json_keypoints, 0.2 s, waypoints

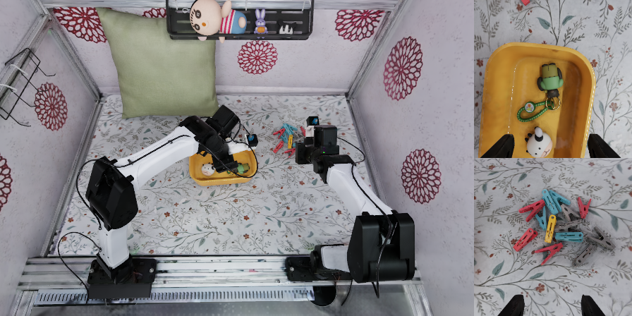R 370 -285 137, 68 5 -73, 6 -100 -1, 46. L 330 -29 144, 21 -33 -92, -97 -21 -14, 63. Camera -108 -36 890, 51 -2 -86, -1 -100 1
{"right": {"points": [288.5, -290.7, 224.9, 368.2, -252.5, 137.3, 372.0, -318.0, 136.9]}, "left": {"points": [305.2, 11.4, 254.4, 289.8, -37.3, 138.1, 370.1, -20.0, 149.9]}}

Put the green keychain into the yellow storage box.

{"done": true}
